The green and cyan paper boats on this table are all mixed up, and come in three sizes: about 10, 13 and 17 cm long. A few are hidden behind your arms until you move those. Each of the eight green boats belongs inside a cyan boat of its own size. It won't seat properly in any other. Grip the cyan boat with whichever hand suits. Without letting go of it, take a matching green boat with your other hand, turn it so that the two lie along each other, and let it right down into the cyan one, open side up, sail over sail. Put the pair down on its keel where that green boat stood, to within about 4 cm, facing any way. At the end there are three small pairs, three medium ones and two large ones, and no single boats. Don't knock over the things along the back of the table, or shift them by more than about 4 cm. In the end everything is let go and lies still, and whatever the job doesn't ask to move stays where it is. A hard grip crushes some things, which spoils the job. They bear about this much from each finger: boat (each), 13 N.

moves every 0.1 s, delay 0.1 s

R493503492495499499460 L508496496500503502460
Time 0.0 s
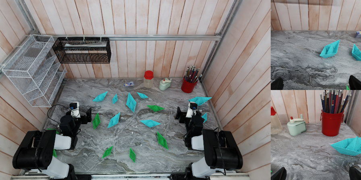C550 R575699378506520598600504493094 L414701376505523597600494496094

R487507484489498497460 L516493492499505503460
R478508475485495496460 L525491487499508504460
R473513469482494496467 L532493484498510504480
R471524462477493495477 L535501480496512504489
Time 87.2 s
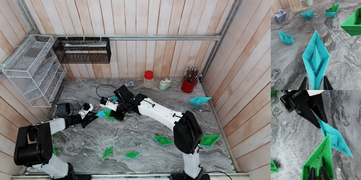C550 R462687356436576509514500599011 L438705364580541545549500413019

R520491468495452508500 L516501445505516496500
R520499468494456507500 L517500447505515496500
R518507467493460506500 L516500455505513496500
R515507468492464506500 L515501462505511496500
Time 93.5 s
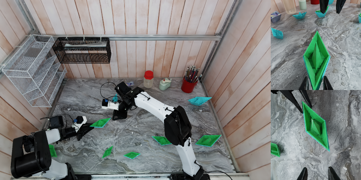C550 R464695358445583495507511599033 L432708350581533549551502414019

R509484546516552491500 L474509523499489501500
R512490547517553491500 L476511521500490502500
R512489546519552493500 L483517516500493502500
R511488545521550495500 L489521511501496502500
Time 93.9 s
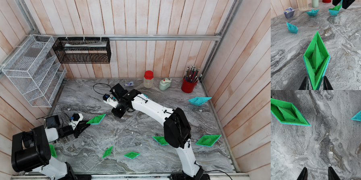C550 R467697367462589524551499586033 L425710356576533556559502420019

R510488544523549497500 L494522506
R512488542524548498500 L496522502499498501500
R508488536522539500500 L497517499
R503487529519529501500 L498515498497498500500
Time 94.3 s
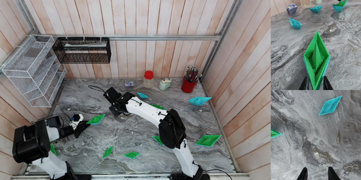C550 R469698375483586548581484556033 L424715358575533558560503420019

R502486521515519501500 L498512498497498500500
R501484516512512501500 L498510498497498500500
R501484513510507500500 L498509497497498499500
R500484512509505500500 L498509497496498499500
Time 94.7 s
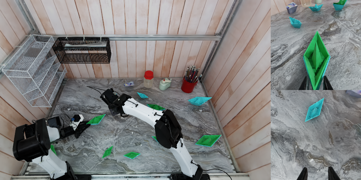C550 R470699378492583556589481541033 L424716358574533558560504420019

R499484511509504500500 L499509497496498499500
R499485511509504500500 L499509496496498499500
R499488509508503500500 L499508497497498499500
R498492507506502500500 L499505498
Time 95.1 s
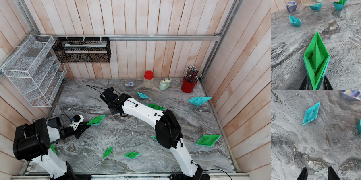C550 R471697379494580559590479538033 L424718357574534558561502421019

R498495505504501500500 L499502500
R498497504
R499498502
hold
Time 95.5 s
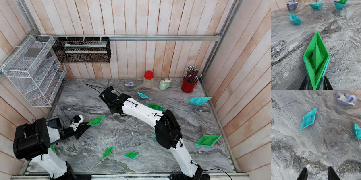C550 R470695381495578563591477535033 L424718357574534558562501421019

hold
hold
R497501506502504502500 L500500500499500501516
R495502512506508503500 L500500500499500501516
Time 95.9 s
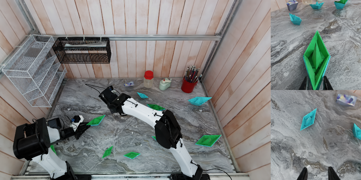C550 R470695381495577563591478535033 L424718357574534558562501421021

R491504518509512505500 L500496499500500500510
R489506521511515506500 L500490500
R487505524513517507500 L500485499
R486505526514518509500 L500480498
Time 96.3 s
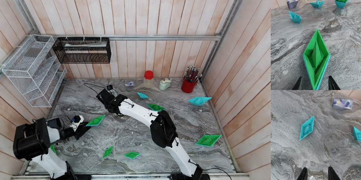C550 R466697386499572569595479524033 L423719357573535558562499422033

R487505526515518510500 L500475498501501500500
R489506526516519511500 L499472498500501499500
R489508525516518511500 L491470497495493499485
R490509524516517512500 L483468496490485498485
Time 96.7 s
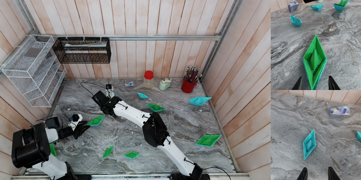C550 R461701394505562579599486505033 L423713356573536559563498423031

R492512521516516511500 L473473495486475498491
R494514518515515510500 L468480496482468498500
R496517514514513507500 L463491496479461497500
R498521511512511504500 L460497496478457497500
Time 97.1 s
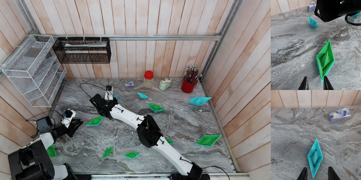C550 R457706401511551586599497489033 L414703355556542571580494440019

R500518505507507502500 L456501497480453498500
R501513502503504500500 L453502497482450499500
R502503500 L451503496485447499500
R502497501 L450502495487446500500
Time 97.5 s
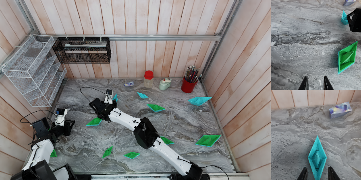C550 R457713402515546588599499483033 L402702353522555580598487483019

R502498500 L450503493489445500500
R502500499 L448504491490445501500
R502500499 L448500490493445503500
R503502499 L448495491496445505500
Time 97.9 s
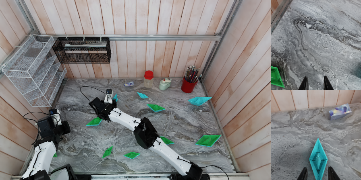C550 R456712403515545588599501483033 L391706350483567572594488533019

R503503499 L451490493499446507500
R502503499 L453486493502447509500
R502503499 L457488493503450510500
R501503499 L461489492505453511500
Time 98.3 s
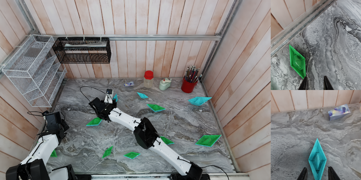C550 R457712403516544588598500482033 L380709348451572549568496573019

R501503499 L467494494505461511500
R500502499 L473497497506467510500
L483497500505480508500
L491496504503490506500
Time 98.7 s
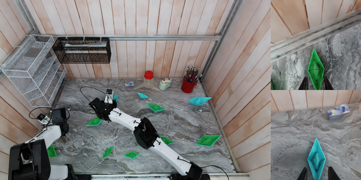C550 R457712402516545588598500482033 L372713345433569526538502593019

L496490506504496505500
L497488507504498504500
L497487508504499504500
L497487507504499504500
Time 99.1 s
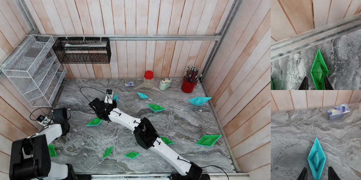C550 R457713402516545588598500482033 L371715344431568523533502594019

L497487507504499504500
L497487507503499504500
L498488507503499504500
L498490506503500503500
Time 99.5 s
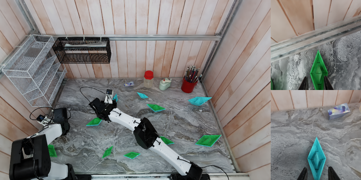C550 R457713402516545588598499482033 L370713345429567523532501595019

L499495503
L499498500
hold
hold
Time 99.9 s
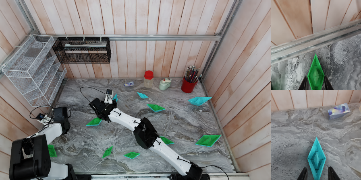C550 R457713402516545588598499482033 L370712346428565524532500595019

hold
hold
L501501499
L501502499
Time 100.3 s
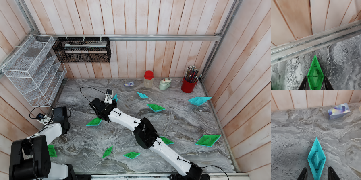C550 R457713402516545588598499482033 L370711346428564525532499595019

L501502499
R500503501501500501500 L499504500
R499505501 L498507501501500500500
R499510502 L497514502
R498509503502500503500 L497522502
R499513504 L497527501
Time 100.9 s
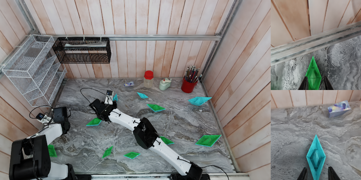C550 R457715402516545588598499482033 L370712348427563527532497595019

R501517504 L496527501
R501510505501500502500 L496522499
R501506506 L497519496498500499500
R501504505 L498514496
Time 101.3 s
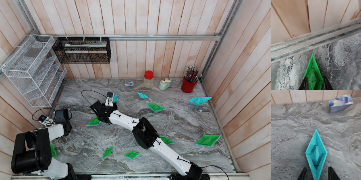C550 R457720402516545588598500482033 L369718348427563526533498595019

R501505504 L499511497
R501504503 L499510496497500498500
R502505503 L499510496497500498500
R502505503 L499510495497500498500
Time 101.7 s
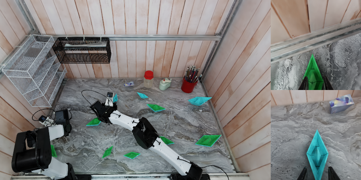C550 R457720402516544588598501482033 L369718348427563526533498595019

R502504503 L500510496497500498500
R500502502 L501509497498500498500
R500501502 L501507498
L501504498
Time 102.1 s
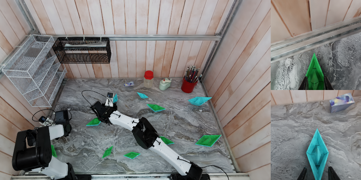C550 R457720402516544588598501482033 L368720347428564525532500595019

R501502501
hold
hold
hold
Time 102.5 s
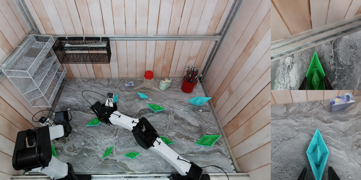C550 R457721402515544588598501482033 L369721347428565525533500595019

hold
hold
hold
R499498500500500499481
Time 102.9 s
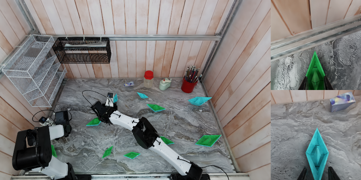C550 R457721403515544588598501483033 L369721347428565525533500595019

R499498500500501499481
R499498500500501500490
hold
R502499498
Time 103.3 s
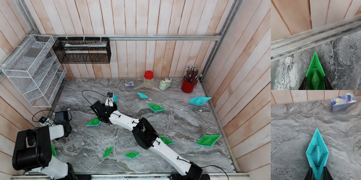C550 R456721403515545588598501483017 L369721347428565525533500595019

R501498499
R501498499500500500507 L500499500500500500488
R501498499 L500499500500500500488
R501498499 L500500500500500500495
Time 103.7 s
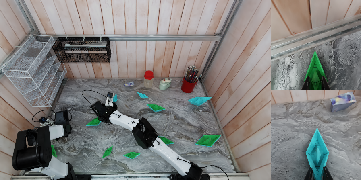C550 R457721403515545588598501482017 L369721347428565525533500595010

R501499499
hold
hold
hold
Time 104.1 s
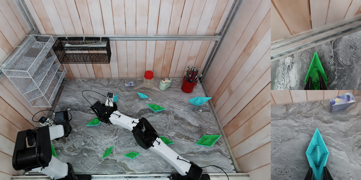C550 R457721403516544588598501482017 L369721347428565525533500595008

hold
hold
hold
R499492500500500500500
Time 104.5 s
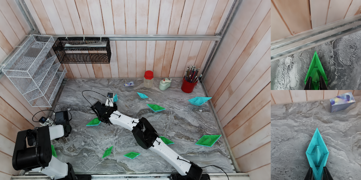C550 R457721403516544588598501482017 L369721347428565525533500595008

R498486501501500501500
R498474501502500503500 L499496502501500501500
R497463502504500505500 L498493504502499502500
R496457502504500505500 L498487504503499502500
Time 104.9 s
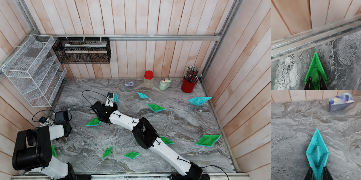C550 R458721402517545588598498482017 L369721347428565525533500595008

R495452503505500506500 L497482504504499502500
R495448505504498508500 L498476503503500502500
R495444507504495510500 L499472502501500501500
R498444505503492510500 L510471506498512500500
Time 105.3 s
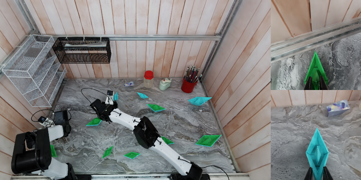C550 R458714402516546587599498483017 L369718347428564526533498595008

R502447504503489510500 L521471510496523499500
R501455500504486509500 L536473511495536498500
R499461497505484509500 L546478509493544498500
R495466491507480508500 L556485506491552498500
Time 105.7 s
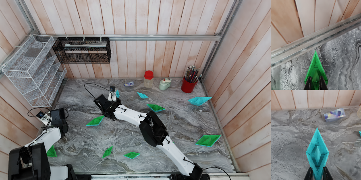C550 R463705399507550586600498493017 L373707349434563541550496587008

R492468487508478509500 L562488506491556499500
R492468483509475509500 L566488505492560500500
R491466482510474510500 L570488504494562501500
R491467480510472511500 L572488501495564502500
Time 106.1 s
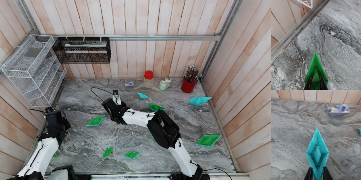C550 R468706390490553584599497513017 L388700351461566565585498552008

R491468478510470511500 L574487500496564502500
R491470475510469511500 L575485499498565501500
R491471473511468510500 L575479499500566500500
R491472471511467511500 L574476497502566499500
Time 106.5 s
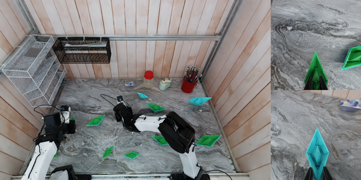C550 R473707378468555577592499539017 L407699351502570571600501497008

R492473469511466511500 L573477494503565499500
R494474468511465511500 L572478490504564497500
R494474467511465510500 L572479488505564496500
R494475466511465510500 L569481486505562495500
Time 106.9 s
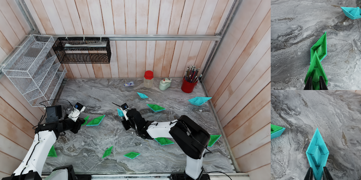C550 R479709366446555564576501565017 L425695351541572556581500441008

R495476464510465510500 L567482484505561494500
R497479464510466510500 L565484482505558493500
R498480464510468510500 L562486482505556492500
R498481466510470511500 L559490482504552491500
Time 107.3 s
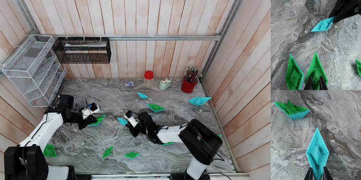C550 R484711353428554545554503584017 L443693350566571524535499406008

R498482468510471511500 L556492482503548491500
R497483475510475511500 L554498485503540492500
R496485480510478511500 L551502487503533492500
R493491491509486510500 L546506490502520492500
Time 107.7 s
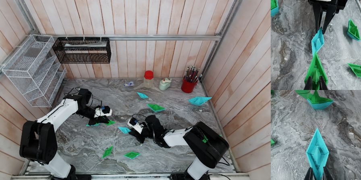C550 R488713343418551527534505594017 L460695349572569493489502401008

R491496501509492508500 L541509494500508492500
R490498506507496507500 L535509495499503493500
R491499506506497505500 L531512492496501494500
R492495506506497505500 L525509491495501495500
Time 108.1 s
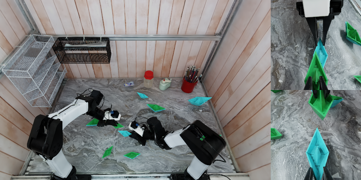C550 R488716340416549522527505596017 L471700347572568486476505403008

R492493506506497505500 L519508489493501496500
R492492506506497505500 L513504491494501496500
R492492505505497505500 L510501492494501496500
R492491505505497505500 L508499492495501496500
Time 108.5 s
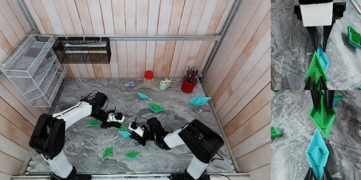C550 R488717340416549522527504596017 L475703346572568485476504403008

R492491505505497505500 L507499492494501496500
R493491505505498505500 L507499491494502497500
R493491505505498505500 L507498491494502497500
R493491505505498505500 L506498493495502497500
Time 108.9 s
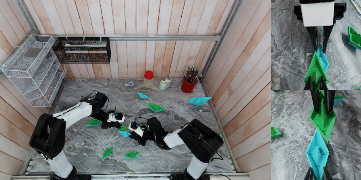C550 R488717340415548522527504596017 L475703346572567485476503403008

R495492505504498504500 L504496495497501497500
R496493504503499503500 L502496497
R497494504 L501497499
R498496503
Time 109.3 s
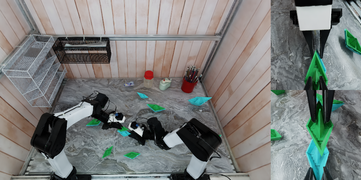C550 R487716341413545521525502597017 L477703345574565482475501403008

R498498502
R499498502
hold
hold
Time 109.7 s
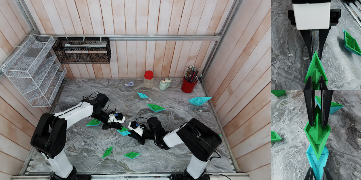C550 R486715341413544522525501597017 L477703344574565481475500403008

hold
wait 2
L504500501501499501500
L508500501
L510500500
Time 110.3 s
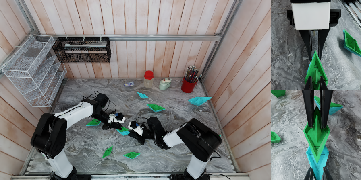C550 R486715341413544522525501597017 L477703344574564481475499403008

L509500500
L505503502502498501500
L502506503503499501500
L500511504503499501500
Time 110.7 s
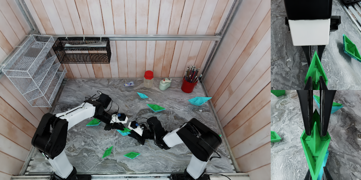C550 R486715341413544522525501597017 L480703343574564480475499403008

L498516503503499502500
L497520501
L497522500
L497521500500499503500
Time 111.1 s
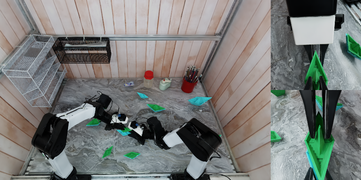C550 R487715341413544522525501597017 L481704344575564482475501403008

L497520500500499503500
L496517499500499503500
L496515499500499503500
L496513499500499503511
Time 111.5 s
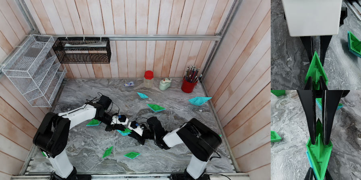C550 R487715341413544522525501597017 L481707344575564482475501403008

L496512499499499503511
L495512498499499503507
L495511499499499503500
L493507499500499503500
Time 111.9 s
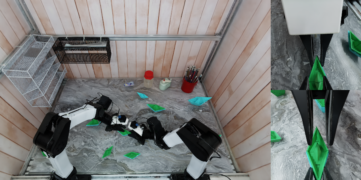C550 R487715341413544522525501597017 L481707344575564482475501403017

L493501499
L492493500
L492486499
L490480500
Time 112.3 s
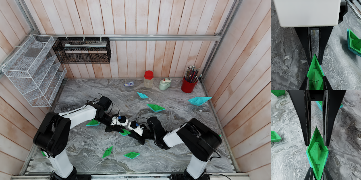C550 R487715341413544522525501597017 L480709343573565481476499403017

L489474504503500500500
R502491511501508500500 L488466511501493501540
R505483523501517499500 L488463515498487503540
R507479537501524500500 L489461517494481506521
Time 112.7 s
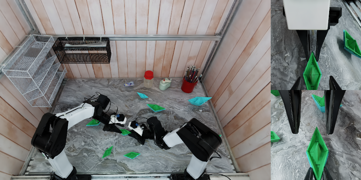C550 R487715343414545524528501596017 L478704343573566481478496402046

R508479546500528500500 L490461519492476509500
R511491552498530500500 L492462520491472511500
R514500554496532499500 L493463521490469513500
R515506556496533499500 L494464521491466514500
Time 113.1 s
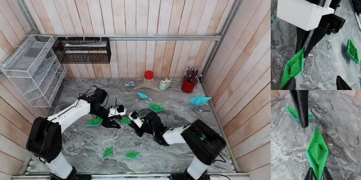C550 R488707356422542546550499586017 L476694349571570491500487401057

R516510557496533500500 L494464522491464514500
R516513554497532500500 L495467521492463514500
R516513552498530501500 L494468522493462514500
R514517545499526501500 L493471522494461514500
